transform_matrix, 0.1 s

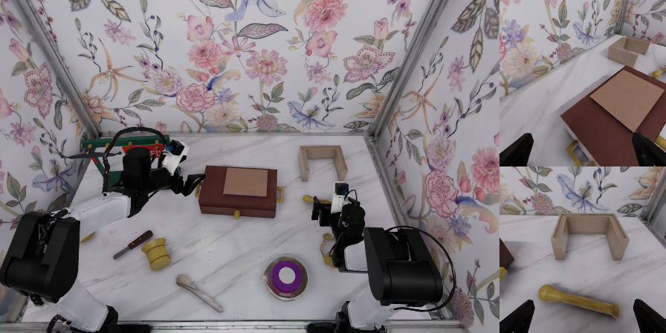R 375 -313 83, 95 0 -30, 1 -100 2, 94. L 433 119 173, 65 -67 -35, -72 -69 -3, 94. Camera -144 -53 865, 64 0 -77, -1 -100 0
right matrix: 0.304 0.008 0.953 0.375 0.021 -1.000 0.002 -0.313 0.952 0.019 -0.304 0.083; gripper: 0.094
left matrix: 0.224 -0.723 0.653 0.433 -0.271 -0.690 -0.671 0.119 0.936 -0.027 -0.350 0.173; gripper: 0.094

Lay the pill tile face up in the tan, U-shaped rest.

left matrix: 0.187 -0.842 0.506 0.440 -0.302 -0.540 -0.786 0.082 0.935 -0.006 -0.355 0.173
